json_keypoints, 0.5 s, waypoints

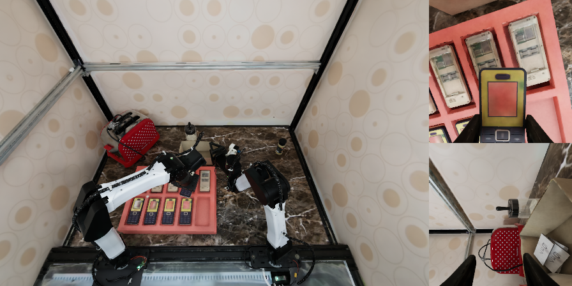R 465 -52 139, 85 52 0, 0 0 -100, 56. L 264 49 138, 29 -6 -96, -29 -96 -3, 49. Camera -129 -55 885, 64 -1 -77, -1 -100 0
{"right": {"points": [362.5, -115.0, 139.2, 465.0, -52.3, 176.7, 464.8, -52.5, 100.9]}, "left": {"points": [230.2, 56.8, 252.5, 254.4, 16.7, 136.8, 274.5, 82.2, 138.6]}}

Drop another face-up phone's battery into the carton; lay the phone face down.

{"right": {"points": [347.7, -92.2, 139.1, 445.6, -22.5, 176.7, 445.4, -22.7, 100.6]}, "left": {"points": [306.4, 100.1, 263.7, 317.6, 55.9, 149.1, 352.3, 100.8, 149.3]}}
